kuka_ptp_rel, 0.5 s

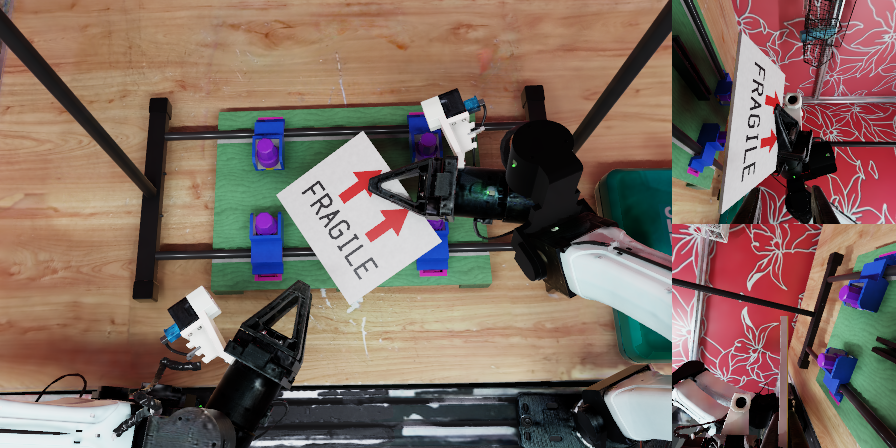R joints 26 85 31 40 -54 62, 267 -30 172, 17 97 -14, 25 -18 -95, 4. L joints -96 62 8 57 -67 -87, 131 62 188, 87 -49 0, 0 0 100, 29. Camera -7 3 846, 32 3 -95, -1 -100 -3

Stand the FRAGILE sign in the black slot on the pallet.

R: PTP_REL {A1 4.84, A2 6.29, A3 29.78, A4 -50.30, A5 10.52, A6 -52.88}
R: GRIP(0.0)
L: GRIP(29.3)
